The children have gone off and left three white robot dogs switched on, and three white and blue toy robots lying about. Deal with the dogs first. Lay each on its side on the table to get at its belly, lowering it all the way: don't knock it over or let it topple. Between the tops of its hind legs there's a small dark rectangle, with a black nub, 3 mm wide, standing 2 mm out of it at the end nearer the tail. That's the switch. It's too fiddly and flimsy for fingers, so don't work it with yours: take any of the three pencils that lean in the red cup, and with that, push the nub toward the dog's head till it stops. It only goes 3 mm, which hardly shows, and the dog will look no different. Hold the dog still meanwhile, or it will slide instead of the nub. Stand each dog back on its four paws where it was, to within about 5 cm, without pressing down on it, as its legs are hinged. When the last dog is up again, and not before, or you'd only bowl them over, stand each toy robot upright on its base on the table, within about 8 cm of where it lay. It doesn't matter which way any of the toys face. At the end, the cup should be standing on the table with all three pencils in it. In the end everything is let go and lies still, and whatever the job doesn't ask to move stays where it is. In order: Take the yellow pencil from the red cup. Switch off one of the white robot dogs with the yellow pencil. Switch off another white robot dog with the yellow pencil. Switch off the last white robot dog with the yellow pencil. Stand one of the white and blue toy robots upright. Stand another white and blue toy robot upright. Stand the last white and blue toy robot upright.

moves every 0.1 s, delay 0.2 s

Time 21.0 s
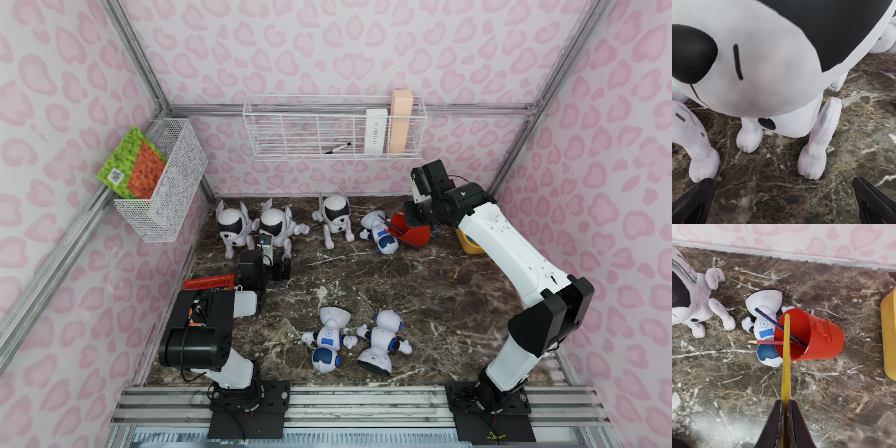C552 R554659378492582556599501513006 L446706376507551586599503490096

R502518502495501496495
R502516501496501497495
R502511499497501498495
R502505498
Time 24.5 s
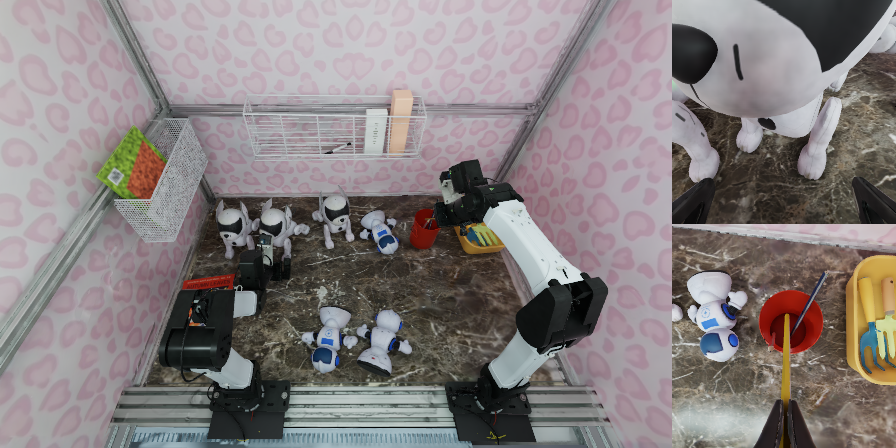C552 R578667381498587549600497509006 L446706376507551586599503490096

R497490501505495503495
R494481495505495503495
R494473489505496503495
R495465485504496503495
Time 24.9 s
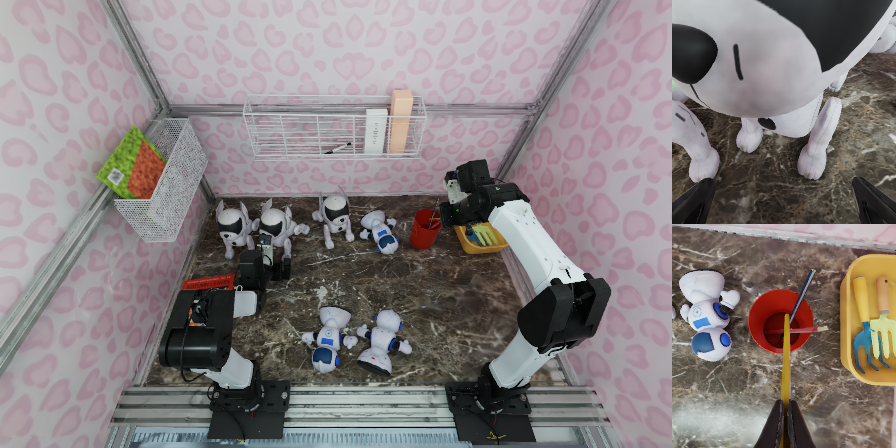C552 R581668382497587549599497510006 L446706376507551586599503490096

R495461482504497503495
R495459481504497503495
R496462479503497503495
R496471483502497503495
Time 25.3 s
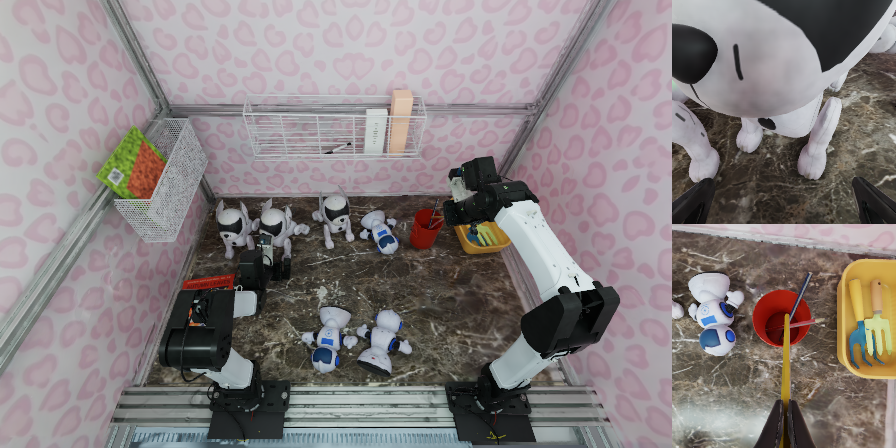C552 R581659377497586551599498510006 L446706376507551586599503490096

R496480489502497503495
R494488493501497503495
R494490495502497503495
R493489497503497503495
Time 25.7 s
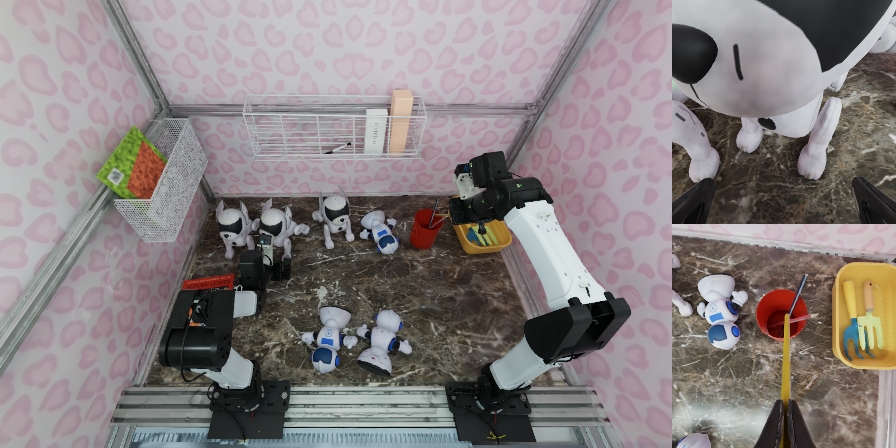C552 R582656375497586550599498510006 L446706376507551586599503490096

R493488498503497503495
R494489498503497502495
R496490499503498502495
R498494499
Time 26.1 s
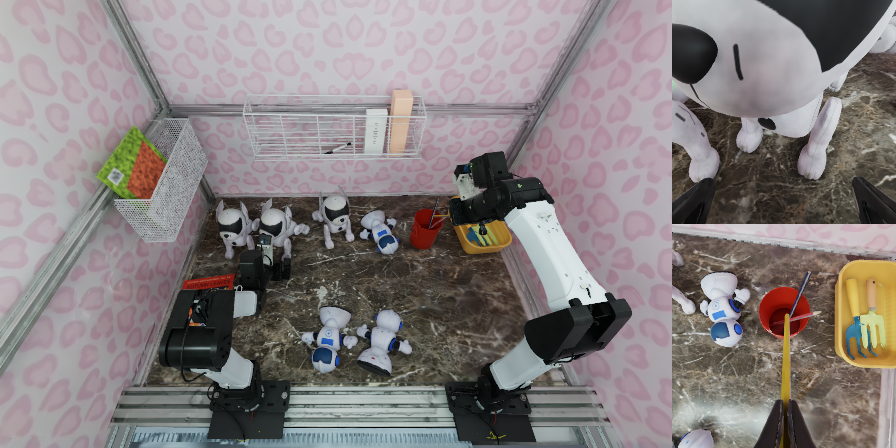C552 R581654374495586551599499511006 L446706376507551586599503490096

R498497500
hold
hold
hold
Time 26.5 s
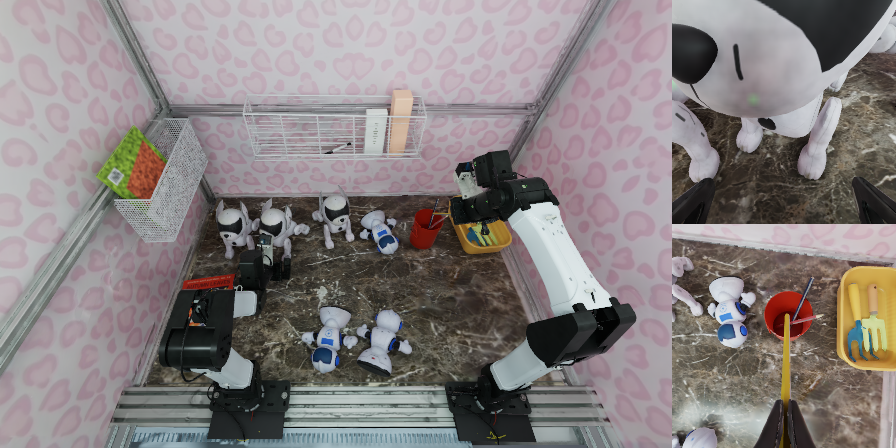C552 R580653374493585552599500512006 L446706376507551586599503490096

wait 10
R498501486 L498499489499499502500
R496500471 L496497478498498504500
R497500468500501500495 L495496477497498504500
R495498465503499501495 L496482486501497509500
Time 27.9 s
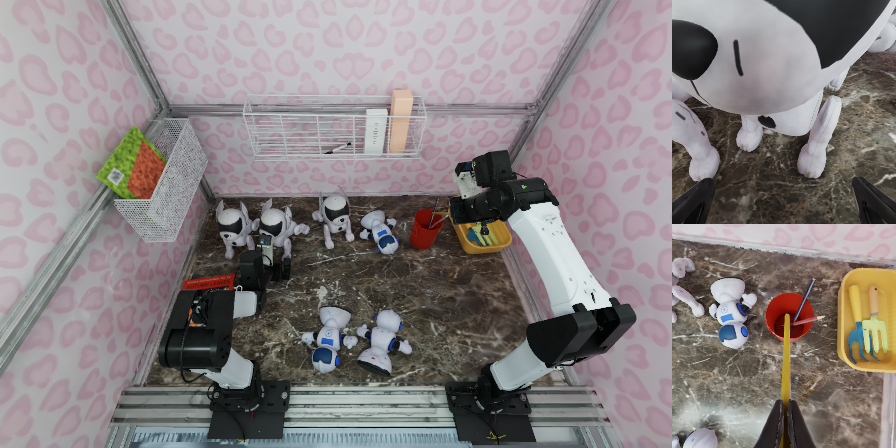C552 R579653372492585552599500514006 L446706374506551586599504490096

R493500466505496501495 L496472495504496515500
R492504472504496501495 L497474497504496515500
R489504484508491502495 L497467502507495518500
R486505495511486503495 L498462506509494521500
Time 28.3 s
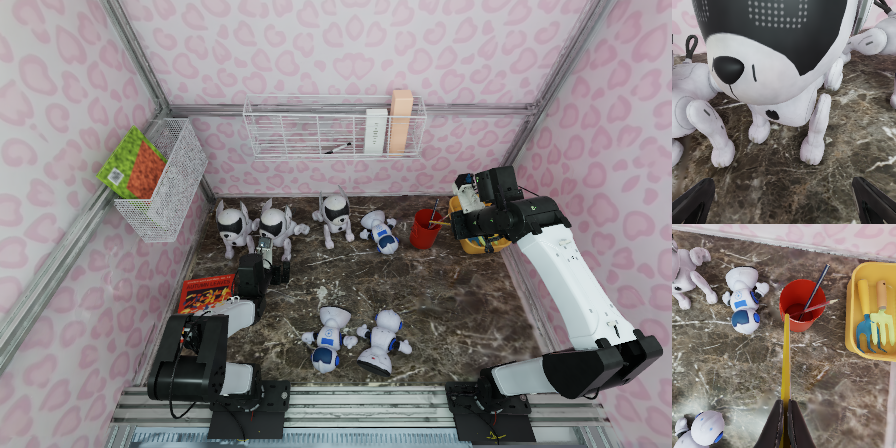C552 R575651359488582557598501520006 L446698370499546589599515493096

R489507500509488502495 L498467507508495518500
R485506501510484503495 L499464509510495519500
R483506502513481504495 L500463510512494521500
R481511499514477505495 L504461513515494524500
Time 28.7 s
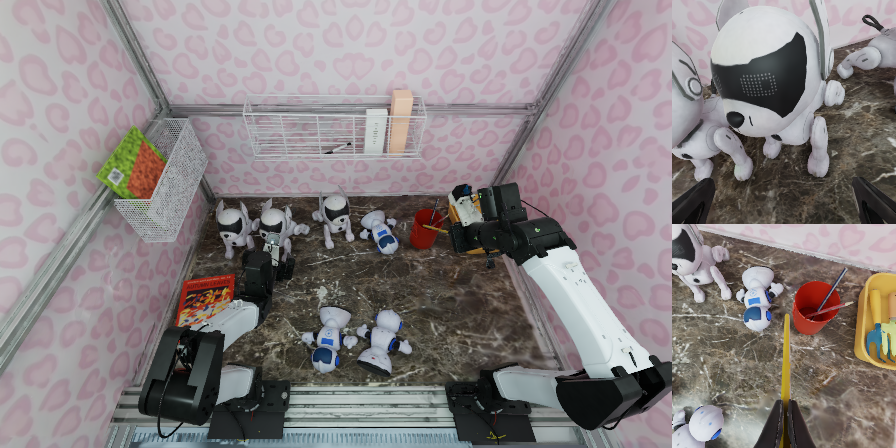C552 R573653358481577561596500530006 L448691371491540591595530496096

R479511498515475505495 L507459516517495526500
R479509500517474506495 L504474515514495524500
R478509500517473506495 L502486513511496522500
R478509499517472506495 L499488509509497515500
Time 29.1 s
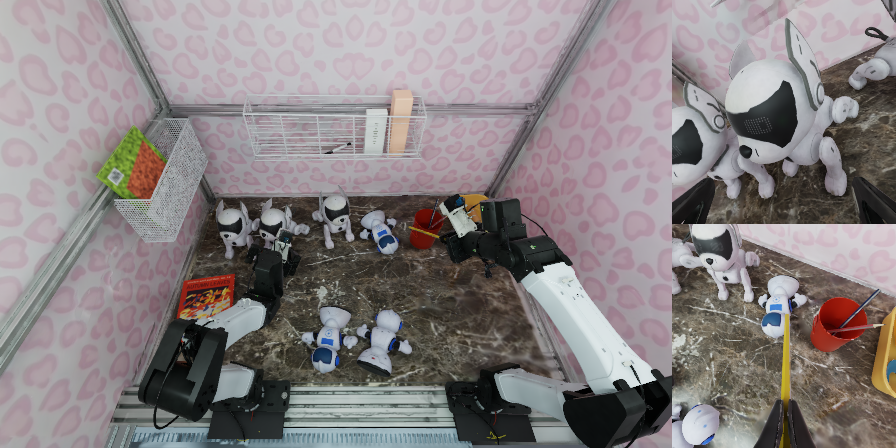C552 R568659357464569563587500550006 L452685374483527595585552500096

R478508498518472506495 L497488505507498509500
R478508496518472506495 L497486502506498504500
R478508494518472506495 L498491500504498502500
R479506493519471507495 L498495499
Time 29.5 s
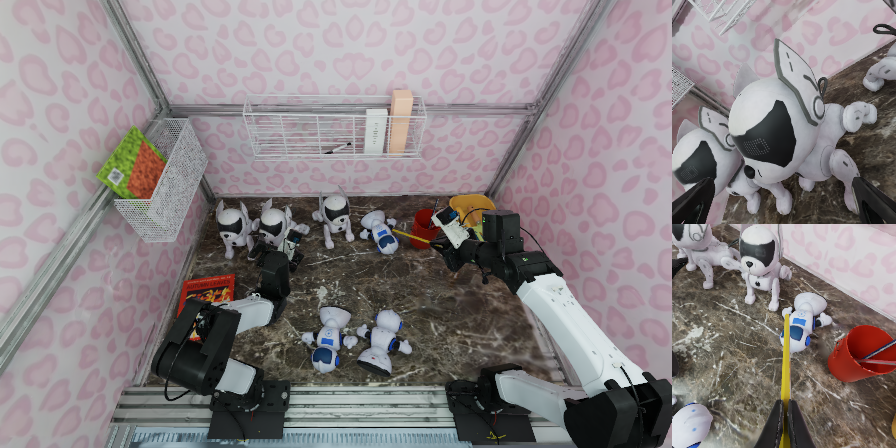C552 R562665356443557559570495571006 L452683377479519596578562505096

R480507492519471507495 L498497499
R481510492518472507495
R480513491517472507495
R481514491517472507495
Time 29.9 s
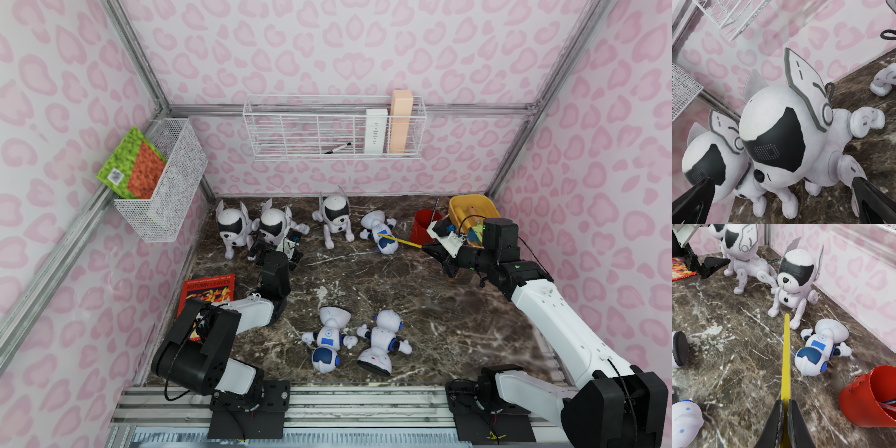C552 R557667355428546553553486584006 L452682377478517596578563507096

R481513490518473507495
R481514490518473507495
R481516489517474507495
R480518489517474507495
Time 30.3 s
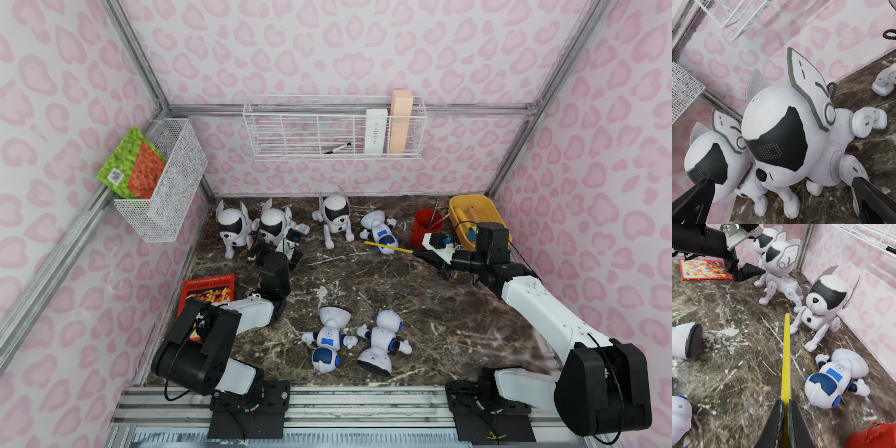C552 R551673354413533538529472592006 L452682377477517596578563507096

R479521489516475507495
R475525488516475507495
R474526487514476507495
R479522487511481506495
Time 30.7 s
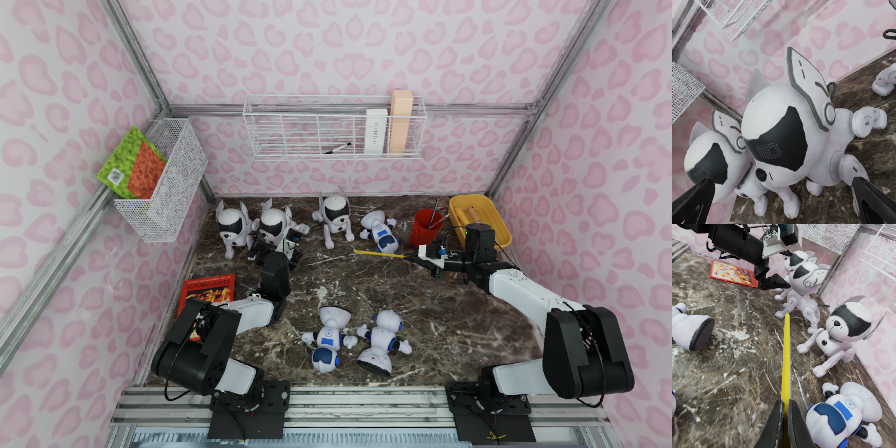C552 R546678354406525524512460591006 L452682377477517596578563507096

R484518488507485505495
R488515489504489504495
R490516490500490503495
R491515491498492502495
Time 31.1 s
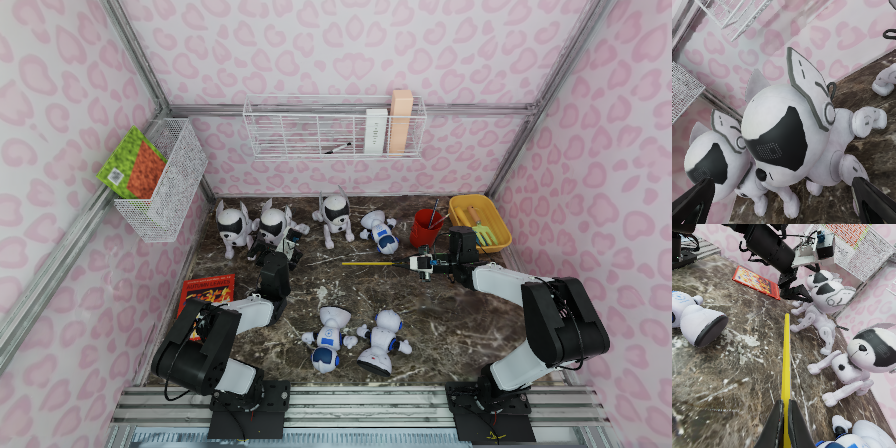C552 R539684353403520511500451587006 L452682377477517596578563507096

R493513493497493502495
R494509494498494502495
R494509495498494502495
R494509494497494502495
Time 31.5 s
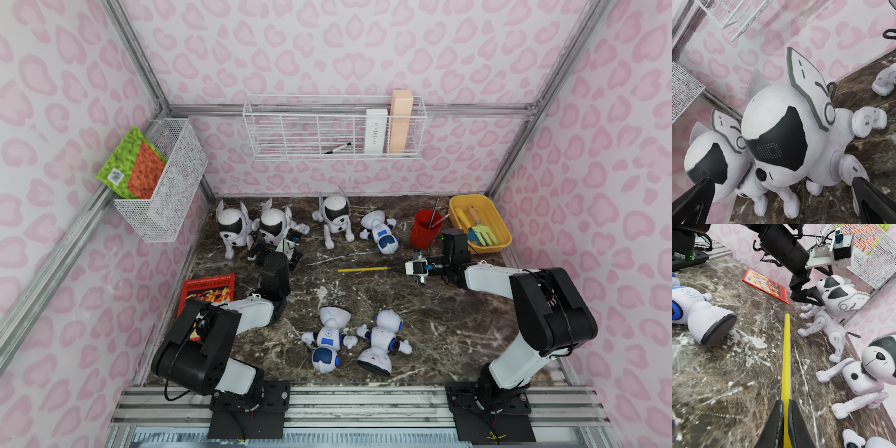C552 R537688352402520506495450586006 L452682377477517596578563507096

R494510494496494501495
R496508493496495501495
R499506493496497501495
R500506492494497501495
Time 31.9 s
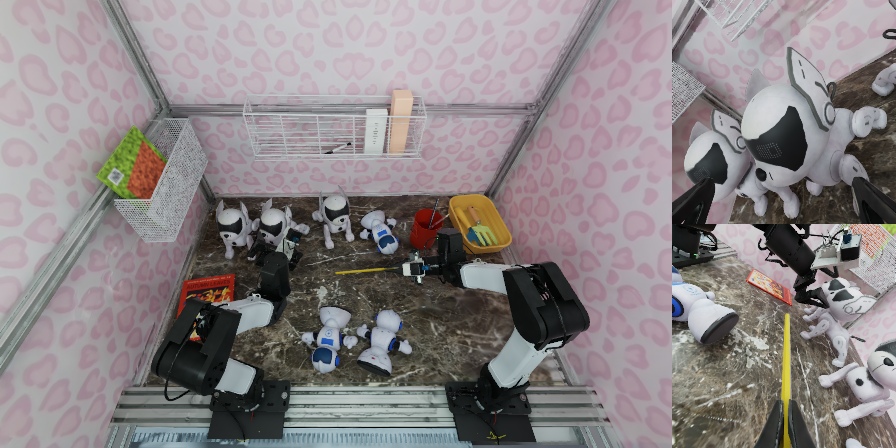C552 R535690353402520504493448585006 L452682377477517596578563507096

R501507492494497501495
R501507492494497501495
R500506492494498501495
R501506493494498501495
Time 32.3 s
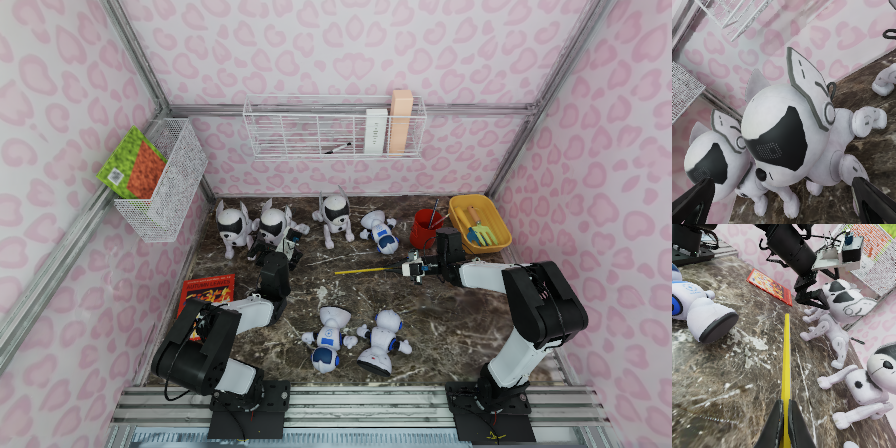C552 R535690353402519503492447585006 L452682377477517596578563507096

R501504495495499501495
R501505495495499500495
R501504497496500500495
R501503498
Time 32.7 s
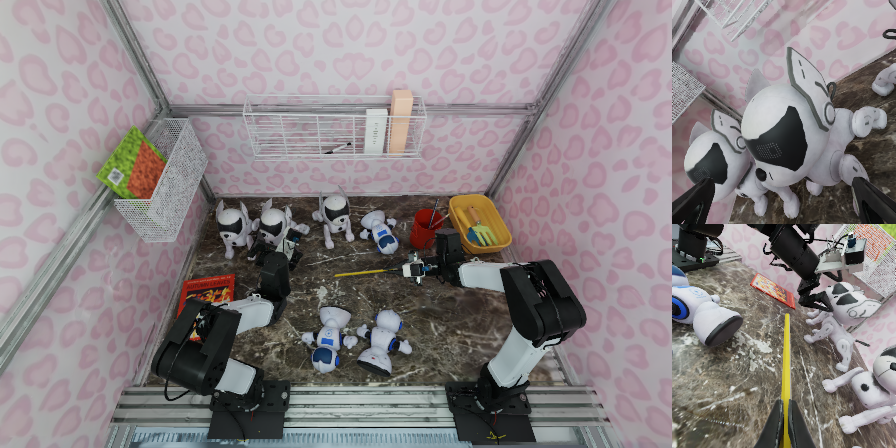C552 R535691352402518500491450586006 L452682377477517596578563507096

R501502499
hold
hold
hold
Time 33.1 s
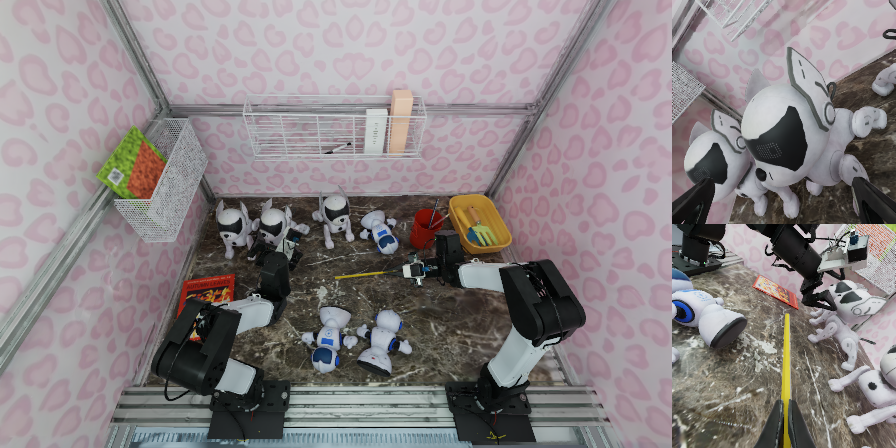C552 R535691351402518500491453588006 L452682377477517596578563507096

hold
L498502511
L495504521501501499500
L493504527
L492497530503501499500
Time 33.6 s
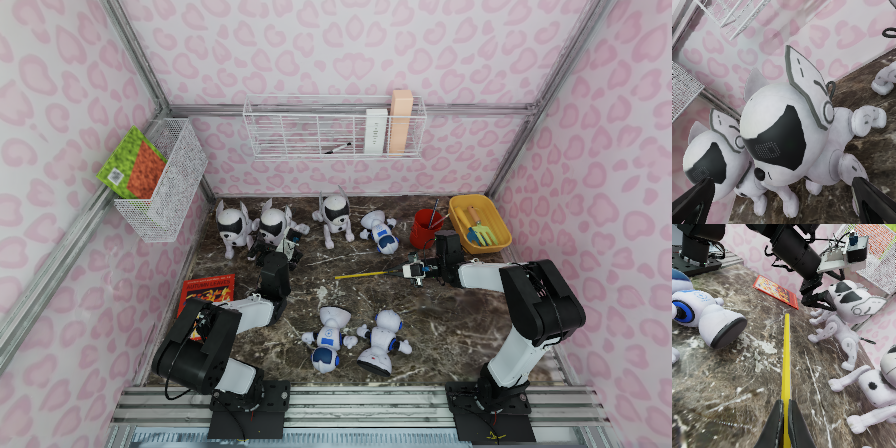C552 R535691351402518500491452588006 L451686379477520595577563505096

L494490529505501499500
L496488529505501499500
L496490524505501500500
L496491520504500500500
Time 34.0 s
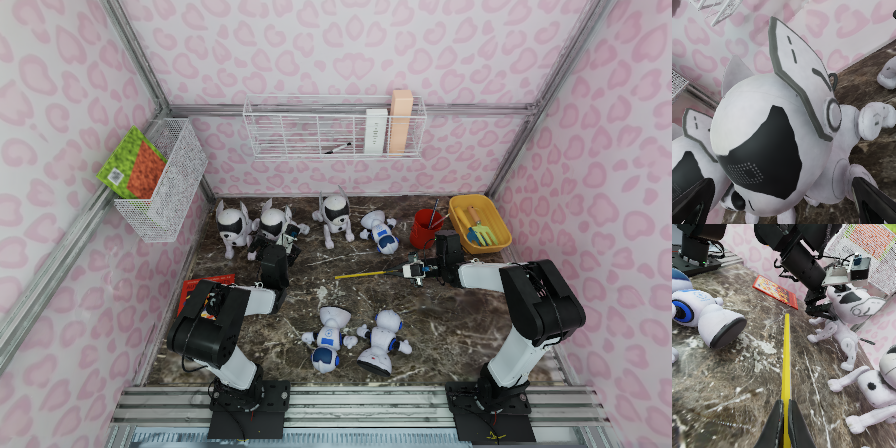C552 R535691351402518500491452587006 L449688385477521595578562505096

L496492517504500501500
L496491517504500501500
L495491518504500501500
L496492518503501501500
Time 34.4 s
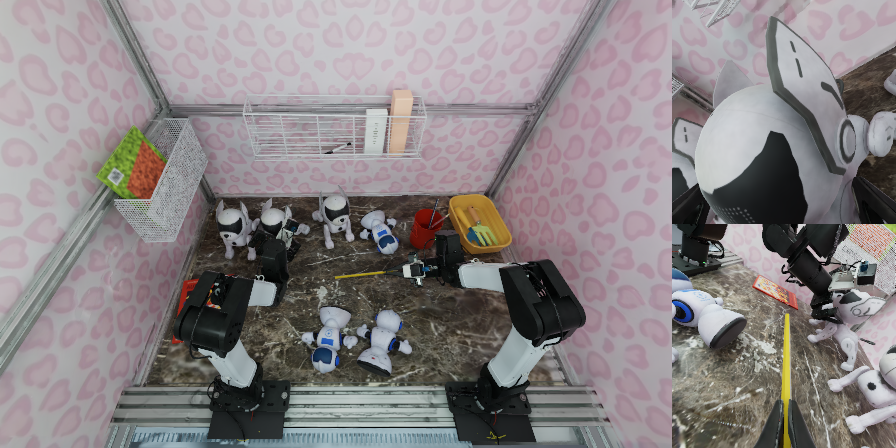C552 R535691351402518500491452587006 L448688389477520595578562506096

L496493518503501501500
L496494517
L497494514
L498494510
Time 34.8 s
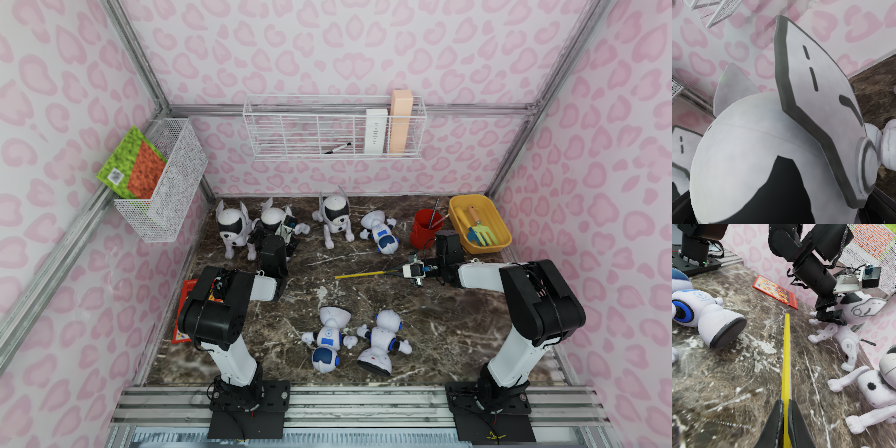C552 R535691351402518500491452587006 L447688393477519595578562506096

L499494507502501501460
L499493507502501501460
L500494506502501501460
L500494506502501501460
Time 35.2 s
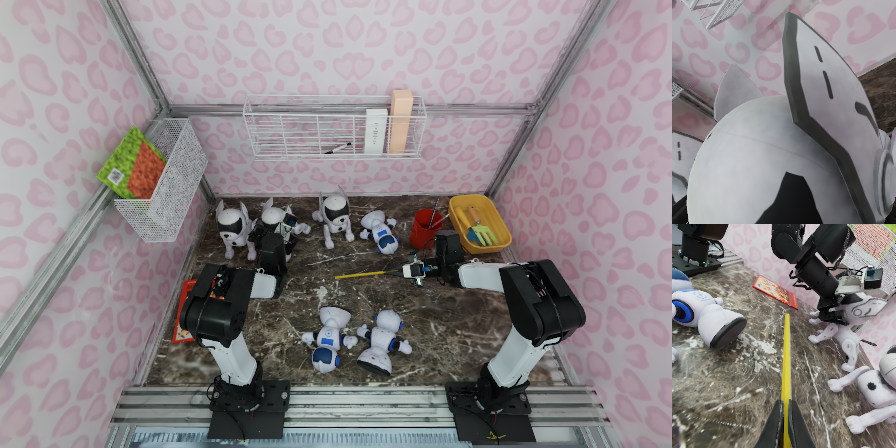C552 R535691351402518500491452587006 L447688394477519595578562507091

L500493506502500501460
L499493505
L499486503
L499481502
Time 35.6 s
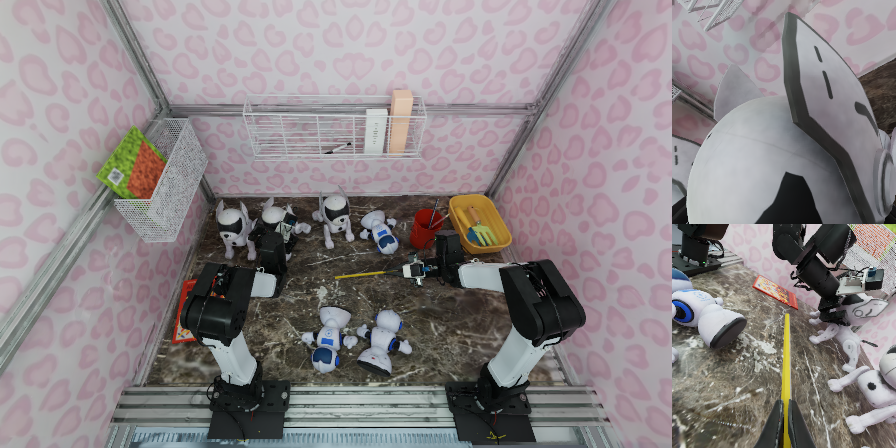C552 R535691351402518500491452587006 L447688395478519596578562506091

L498475502
L498470500
L498465499503499500490
L497460500505499499490
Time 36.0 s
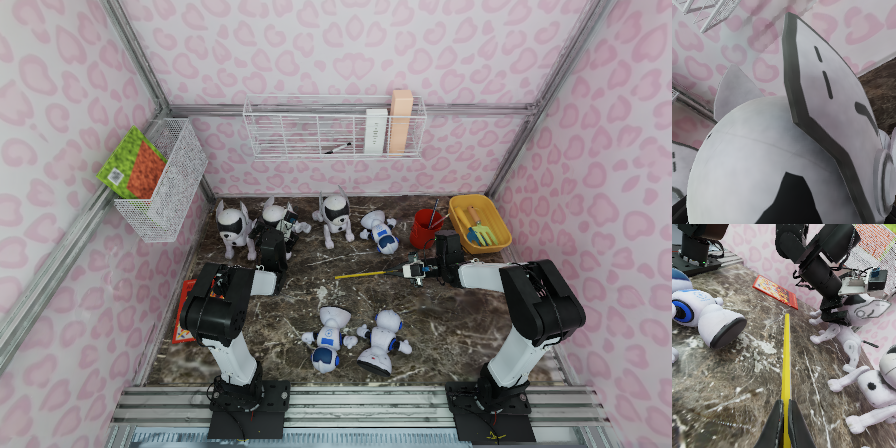C552 R535691351402518500491452587006 L447687395478522595577563503091

L497462501506499499490
L497464502508499498490
L497465502510499498490
L498466502511498498490
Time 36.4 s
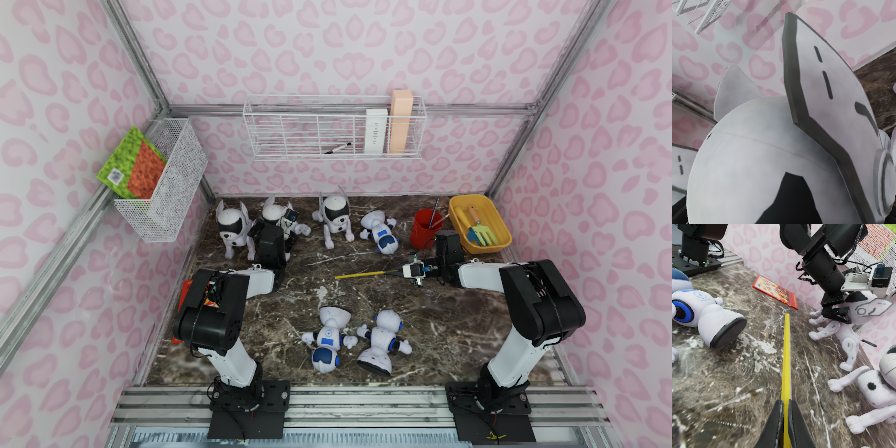C552 R535691351402518500491452587006 L447686395478526594577564500091

L498466502511498498490
L498466502511498498490
L498467503511499498490
L499471503510499498490
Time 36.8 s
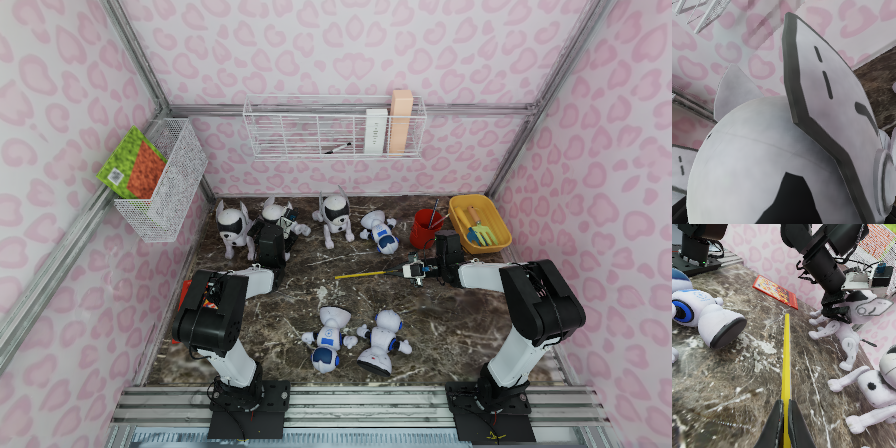C552 R535691351402518500491452587006 L447685395478526594577564500091

L499478504508499499490
L499487503505499499490
L498493501503499499490
L498498500
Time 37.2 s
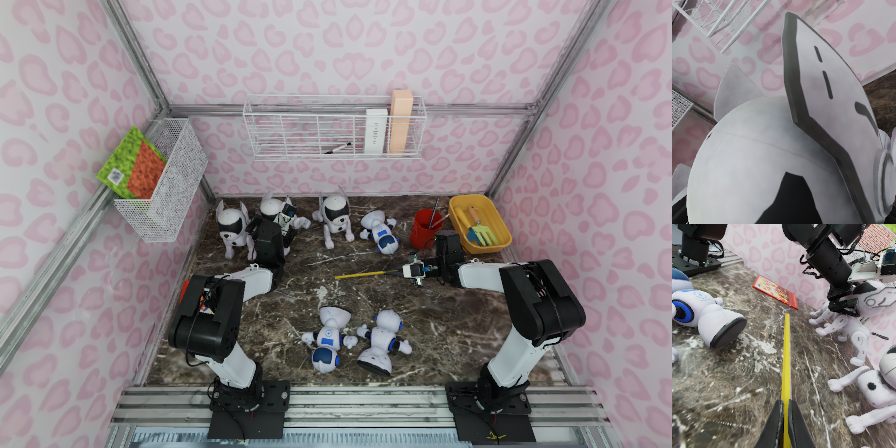C552 R535691351402518500491452587006 L447678396479519596578563505091

hold
hold
hold
hold
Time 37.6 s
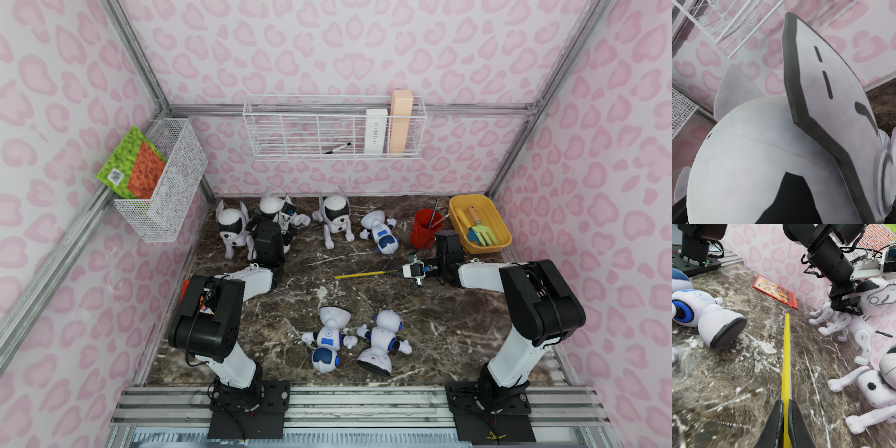C552 R535691351402518500491452587006 L447677396478518596578562506091

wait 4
L501503485496500500490
L502505470493499499490
L503507469492499500490
L506512466486501495490
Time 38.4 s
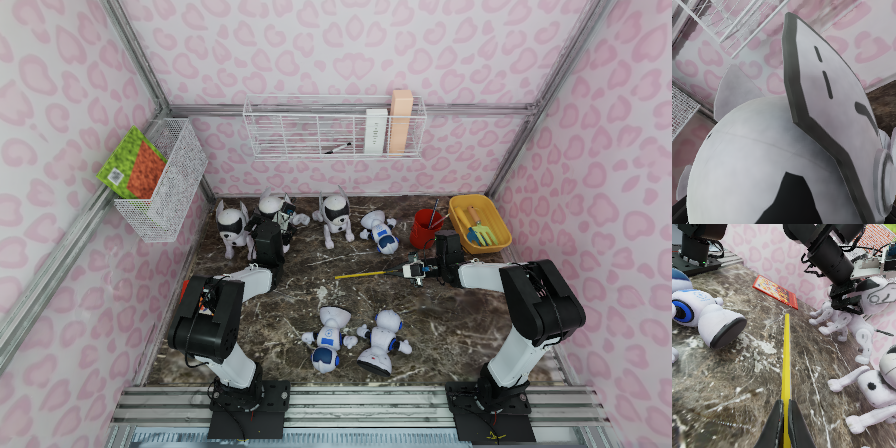C552 R535691351402518500491452587006 L446675393477518596579561507091

L510521467480503490490
L511525470475504484490
L512524475474506481490
L512521482474507478490
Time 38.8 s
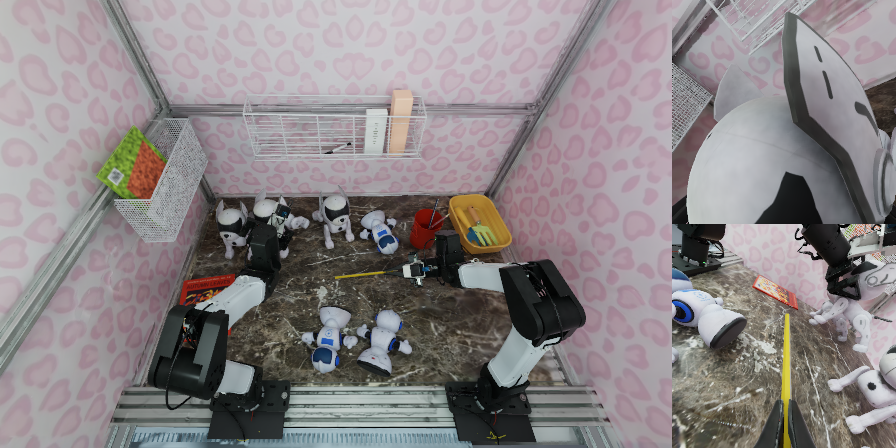C552 R535691351402518500491452587006 L447670383479528594585553503091

L511518484474507477490
L507517481475507477490
L507516479476507476490
L508517477476508476490
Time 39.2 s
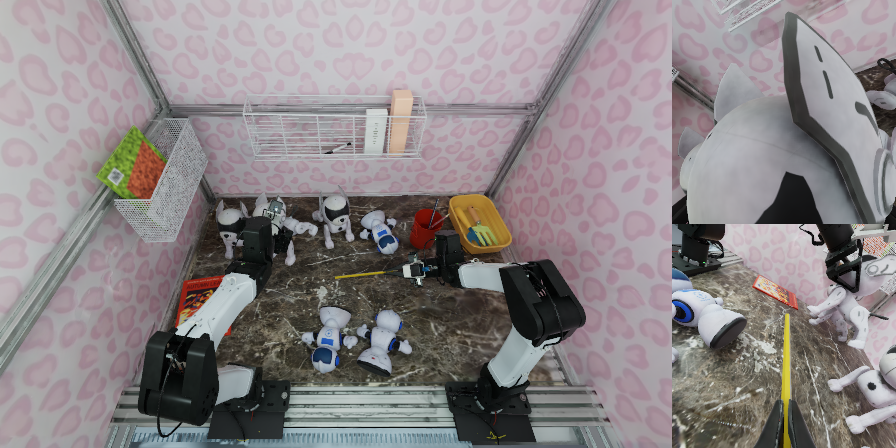C552 R535691351402518500491452587006 L447669381491546588594533493091

L509517476476509475490
L510517476477510475490
L511517475478510474490
L513520474478510474490
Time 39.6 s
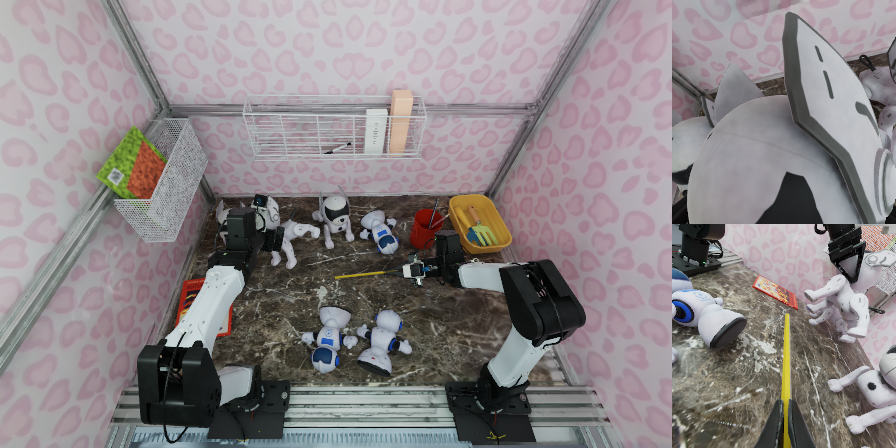C552 R535691351402518500491452587006 L445669377502558582598514487091

L514521474478511473490
L515525474478512473490
L515528475477512472490
L515534474477512472490
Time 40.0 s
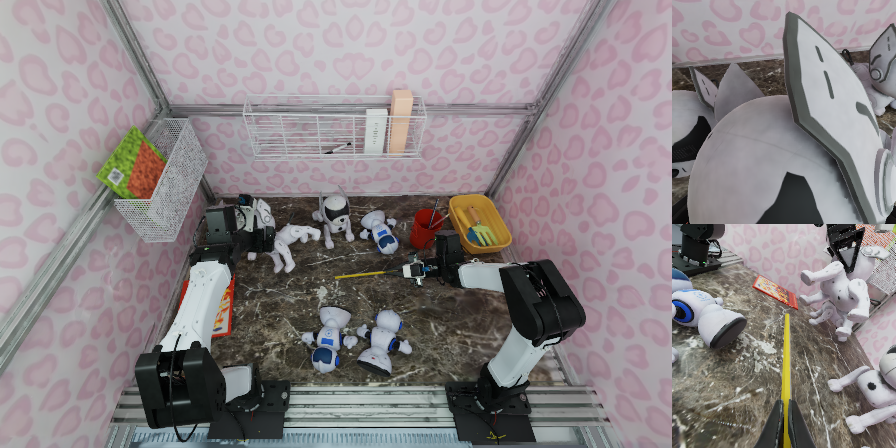C552 R535691351402518500491452587006 L442669373520566573598489484091

L516535472478513471490
L517538470479513471490
L519540468479514470490
L521545465480514471490
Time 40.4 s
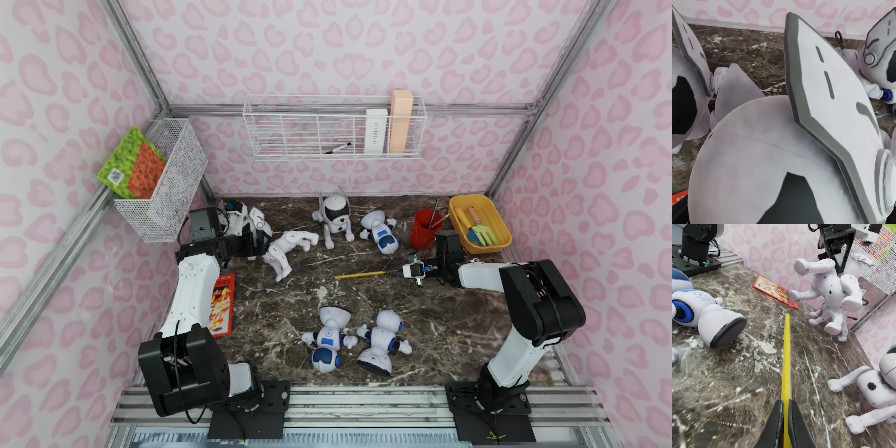C552 R535691351402518500491452587006 L439677369535570562593467484091

L523550461479513470490
L525542463482512474490
L526544465483510476490
L525544468485509477490
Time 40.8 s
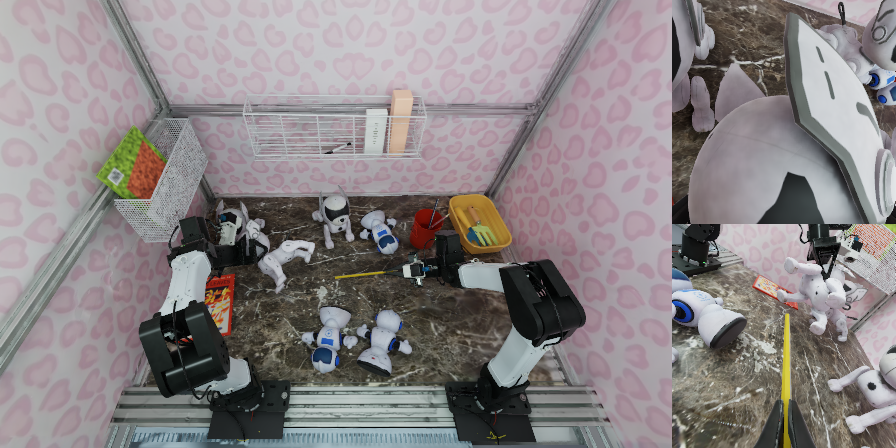C552 R535691351402518500491452587006 L437687365546571553587454485091

L524540470486508478490
L523541474487506481490
L523539479490505483490
L525535480491505483490
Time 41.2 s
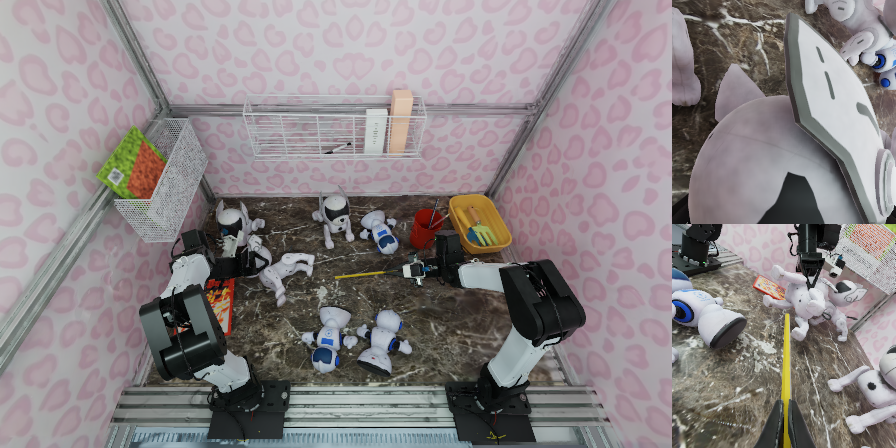C552 R535691351402518500491452587006 L437699361552571547584448486091

L525533479491505483490
R490506498 L526529477490504483490
R480512496 L526528474489504484490
R471518494 L525527474488505485490
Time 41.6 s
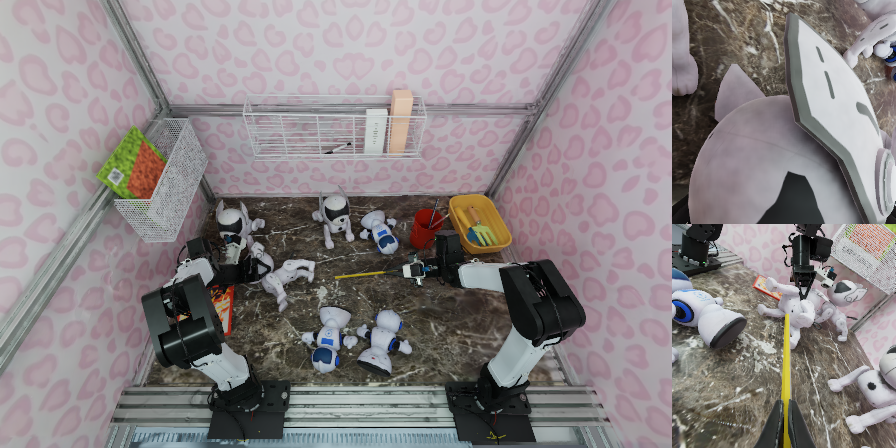C552 R534692351402518500491452587006 L438705362555569547582445486091

R468519495 L523525473488505487490
R470514499 L522523472487505488490
R474509502503503501495 L522522471487505489490
R478505503504503502495 L521522471487505489490
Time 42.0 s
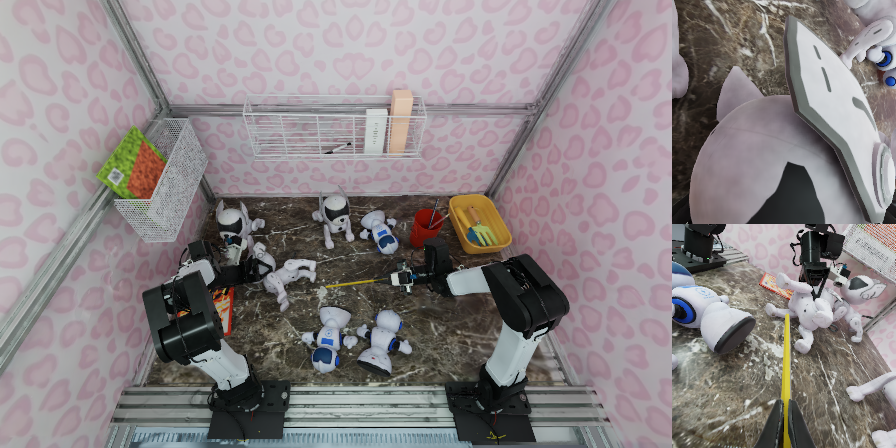C552 R526699347402520497488455588006 L438706362557567548580442485091

R486501503503503502495 L521522471487505489490
R489501503502502501495 L519520472487504491490
R489501502 L514514476489504494490
R488503500 L509508482492503498490
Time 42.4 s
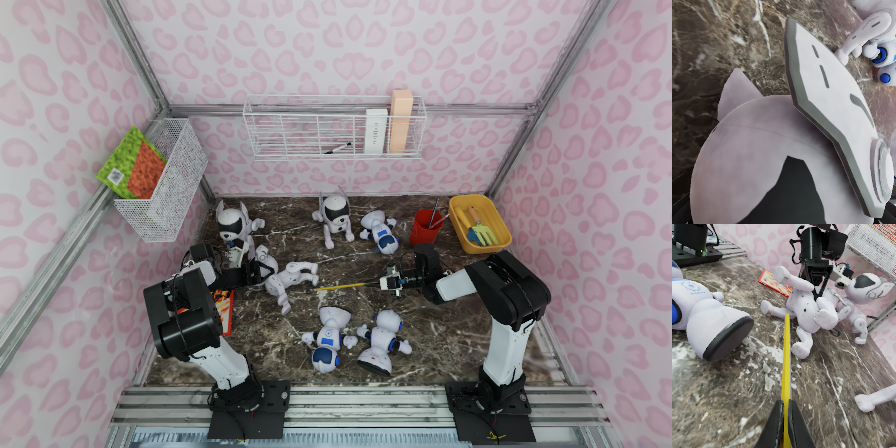C552 R521702347402519499490453588006 L441710359562565544576436487091

R488504500 L505506487493501499490
R489503501 L503506490494501500490
R489501502 L502505491494500500490
R489501502 L502505491494499500490
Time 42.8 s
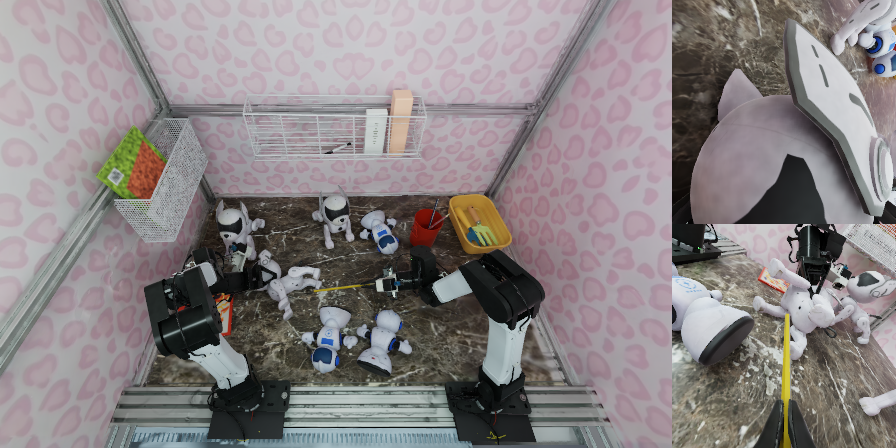C552 R518704346402520499490453588006 L443710357565564541574435485091

R491499502 L501505492494499500490
R493497503 L501505492494499500490
R495496504502501502495 L501505493494499499490
R495496503 L501505493494499499490
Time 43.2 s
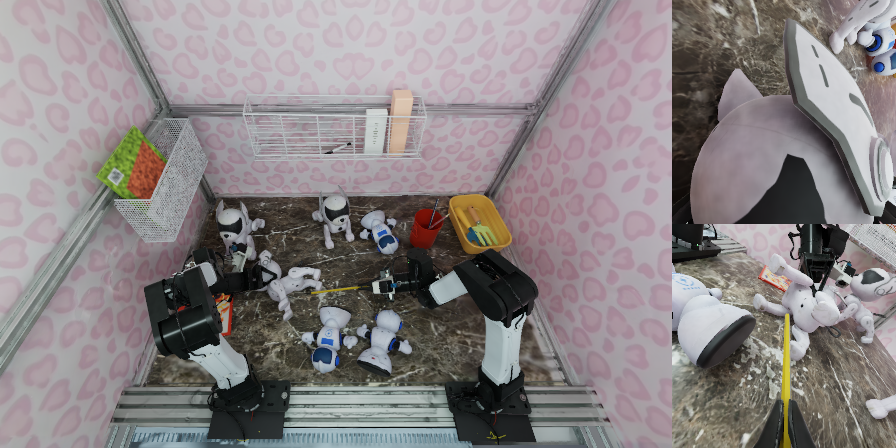C552 R516705346402520500490453588006 L443710357565564541574435485091

R496496503 L501505493495499500490
R496497502 L501504493495499500490
R497497502 L501505494495498500490
R497498502 L501504494495498500490
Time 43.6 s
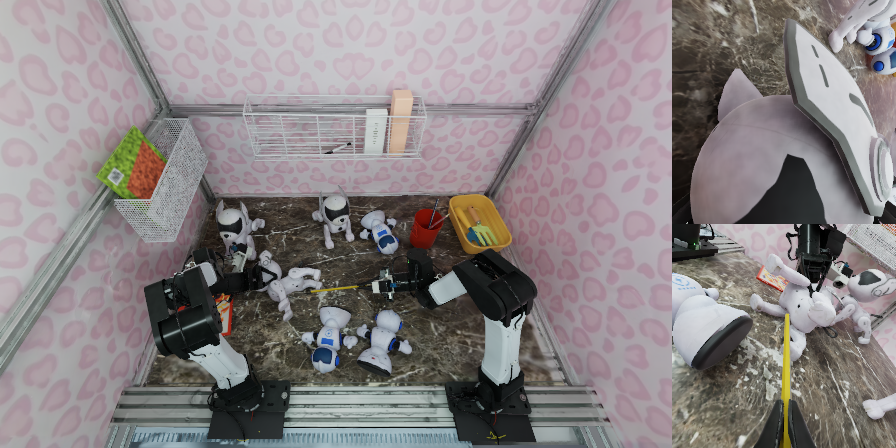C552 R516705346402519500491452587006 L443710357565564541574435485091

R498498502 L501504494495499500490
R499498501 L501504494495499500490
L501504494495498500490
L501504494495498500490
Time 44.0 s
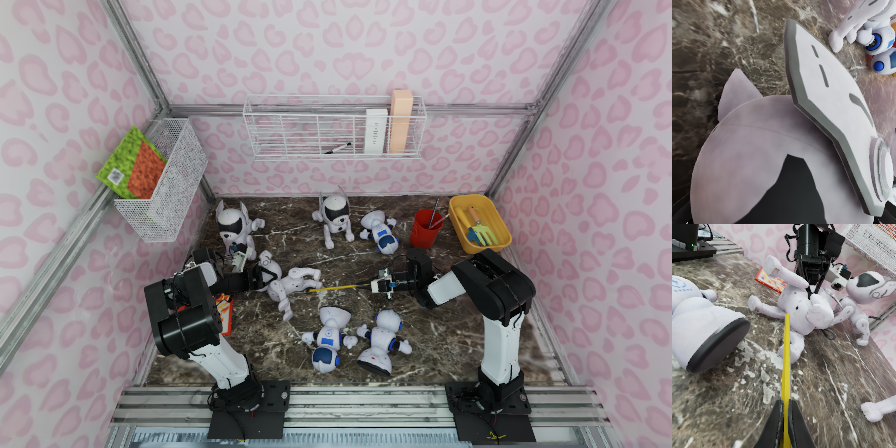C552 R515704347402519501491452587006 L443710357565564541574435485091

L501504494495499500490
R496499502 L501505494495498500490
R492497503 L501504494495498500490
R490497504 L501504494495498500490
R490499503 L501504494495498500490
R492502503 L501504494495498500490
R493503503 L501504494495498500490
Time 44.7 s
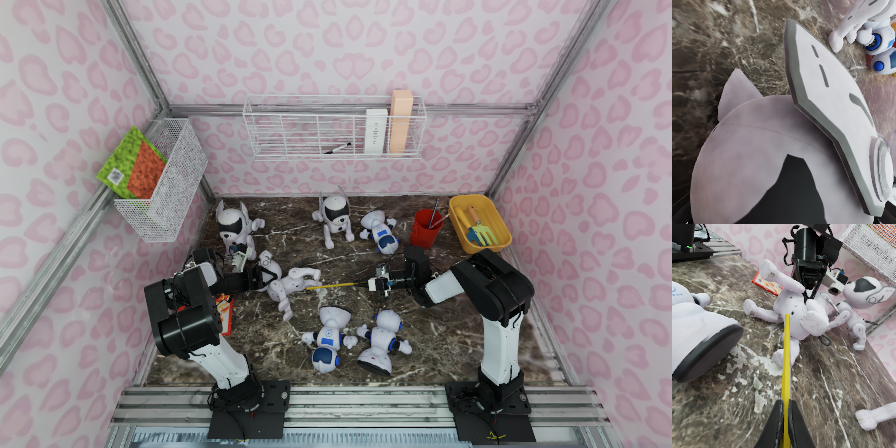C552 R512702348402518500491450586006 L443710357565564541574435485091

R493504504 L501504494495498500490
R495504503 L501504494495498500490
R497504502 L501504494495499500490
R499504500 L501504494495498500490
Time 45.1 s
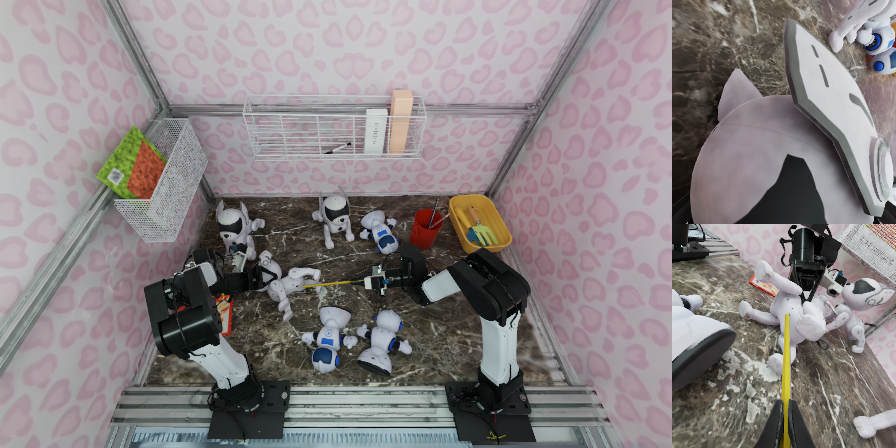C552 R510702349402518501492450586006 L443710357565564541574435485091

R500504500 L501504494495498500490
R500504499 L501504494495498500490
R500504499 L501504494495498500490
R500504500 L501504494495498500490
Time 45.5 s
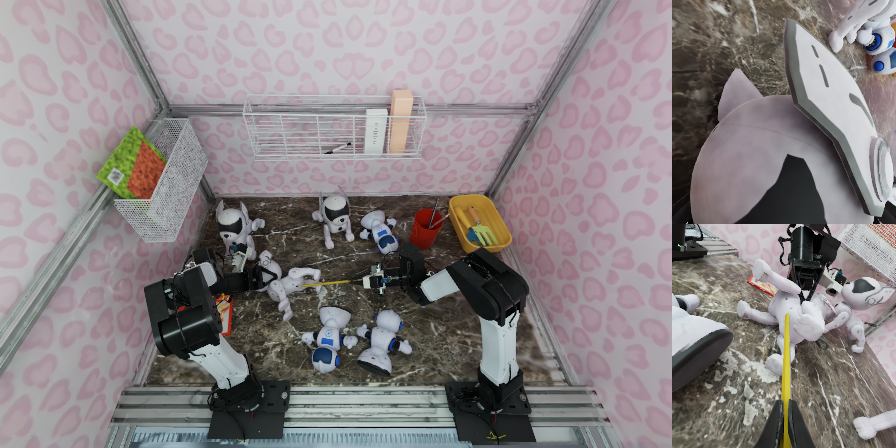C552 R509702349402518501492450586006 L443710357565564541574435485091

R500503500 L501504494495498500490
L501504494495498500490
L501504494495498500490
L501504494495498500490
